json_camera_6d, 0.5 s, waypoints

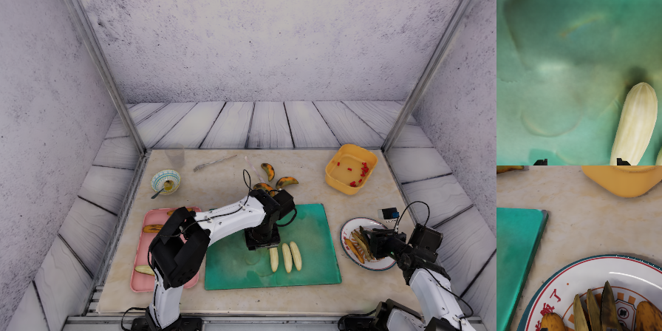R 400 219 845, -24 -20 95, 97 -9 23, 30. L 42 263 845, 1 66 75, 99 -11 9, 37. Camera 888, -1 -66 -75
{"right": {"position": [0.400, 0.219, 0.845], "rotation": [-0.039, -0.976, -0.214, 0.970, -0.089, 0.226], "gripper": 0.030}, "left": {"position": [0.042, 0.263, 0.845], "rotation": [-0.144, -0.740, 0.657, 0.989, -0.112, 0.092], "gripper": 0.037}}

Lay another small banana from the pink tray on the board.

{"right": {"position": [0.252, 0.198, 0.833], "rotation": [0.514, -0.840, 0.170, 0.685, 0.522, 0.507], "gripper": 0.058}, "left": {"position": [-0.127, 0.270, 0.822], "rotation": [-0.650, -0.565, 0.509, 0.760, -0.486, 0.431], "gripper": 0.052}}
